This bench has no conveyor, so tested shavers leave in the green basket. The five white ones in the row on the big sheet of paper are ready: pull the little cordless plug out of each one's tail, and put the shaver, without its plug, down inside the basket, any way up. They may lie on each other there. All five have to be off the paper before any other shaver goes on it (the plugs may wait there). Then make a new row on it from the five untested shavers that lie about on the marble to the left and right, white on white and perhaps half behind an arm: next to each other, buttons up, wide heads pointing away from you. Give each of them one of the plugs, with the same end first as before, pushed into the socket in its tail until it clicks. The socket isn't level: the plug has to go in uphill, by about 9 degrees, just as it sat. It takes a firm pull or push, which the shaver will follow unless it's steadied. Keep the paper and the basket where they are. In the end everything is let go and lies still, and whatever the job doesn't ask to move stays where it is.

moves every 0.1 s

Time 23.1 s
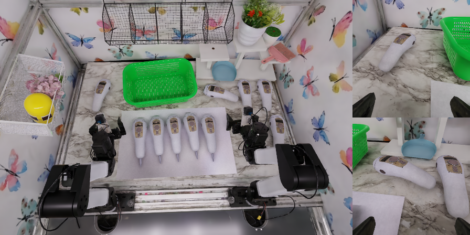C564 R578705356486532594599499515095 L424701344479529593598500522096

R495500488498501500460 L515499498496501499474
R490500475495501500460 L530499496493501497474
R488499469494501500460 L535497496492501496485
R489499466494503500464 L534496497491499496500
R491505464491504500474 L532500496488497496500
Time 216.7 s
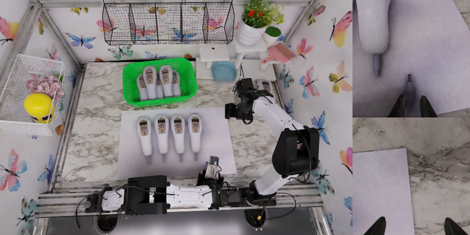C564 R574707353497598520600504496069 L540717292510568572599502485022

R537485536509498495500
R543484541510499496500
R539484536509500495500
R539485533509499495500
R540485534508498495500
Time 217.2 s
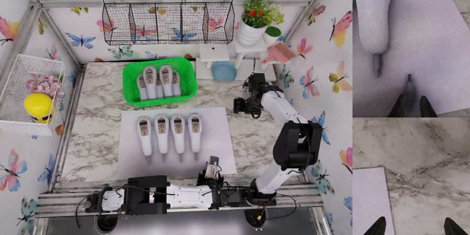C564 R585707361496597522600505496069 L540717292510568572599502485022

R546485537508498495500
R541485531507500494500
R541486528507500494500
R541486528506499494500
R547486533506499495500
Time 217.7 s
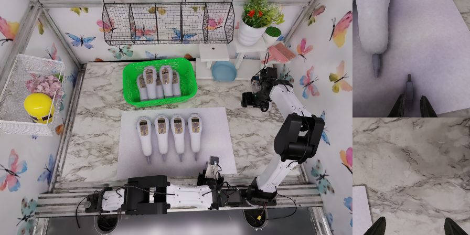C564 R595706369496597525600505496069 L540717292510568572599502485022

R542487527506500494500
R543487525505500494500
R543487524505499494500
R546486530505499494500
R542487524505500494500
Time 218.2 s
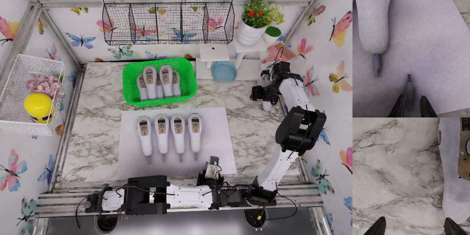C564 R608706378496596527600505496069 L540717292510568572599502485022

R538488519504500495500
R533488516503499495500
R531488517504500495500
R529489516504500494500
R528489512503500494500
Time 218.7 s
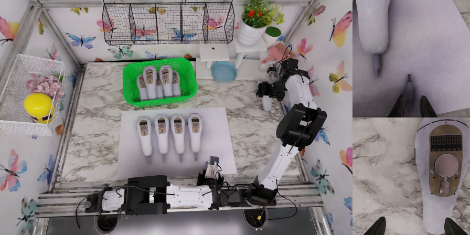C564 R617706384496596528600505496069 L540717292510568572599502485022

R526488512503500494500
R524488511503501494500
R523489510503501495500
R523489510503501495500
R524490510504501495500
